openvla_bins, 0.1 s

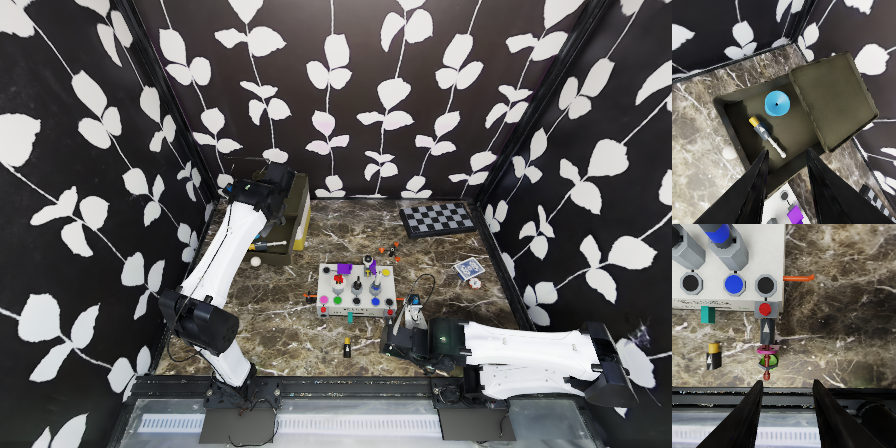R 191 307 736, -2 25 97, 100 1 1, 51. L -206 -15 770, -35 12 93, 51 -81 30, 41. Camera 886, 1 -63 -77

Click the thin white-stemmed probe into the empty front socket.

128 128 128 128 128 128 142 129 128 132 127 122 116 112
